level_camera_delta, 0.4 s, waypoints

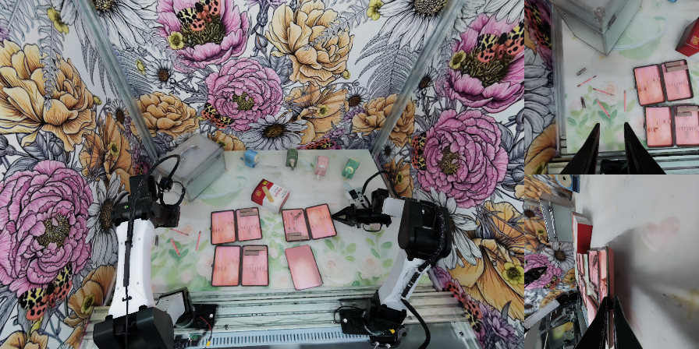R 319 842 485, -82 52 24, 54 84 3, 7. L -284 680 388, 1 88 47, 100 1 -3, 30. Camera 885, 2 76 64, 100 -2 0

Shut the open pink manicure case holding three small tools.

R505503495494503492494 L500500500500500500499
